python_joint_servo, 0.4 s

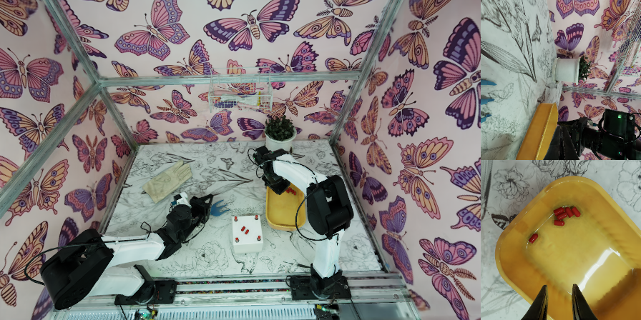R joints 25 110 87 -64 20 76, 358 -200 106, 18 -28 -94, -79 -61 3, 25. L joints -43 77 18 46 -15 -93, 297 83 153, 86 -46 -22, 20 -11 97, 0. Camera -134 -38 874, 65 0 -76, -2 -100 -2
right.servo_j([0.441, 1.914, 1.516, -1.124, 0.356, 1.333])
right.gripper.move(0.025)
left.servo_j([-0.750, 1.340, 0.310, 0.801, -0.254, -1.620])
left.gripper.move(0.000)

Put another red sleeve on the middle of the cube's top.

right.servo_j([0.429, 1.963, 1.551, -1.124, 0.411, 1.445])
